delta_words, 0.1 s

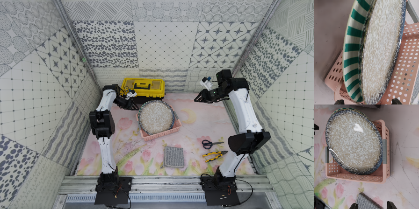R 246 575 505, -57 77 29, 82 51 27, 30. L -150 734 558, 73 68 1, 60 -63 -49, 44. Camera 882, 0 77 63, 100 -1 0

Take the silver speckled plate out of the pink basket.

R right 0 close 1 L right 8 down 7 away 7 tipaway 1 tipleft 1 close 14
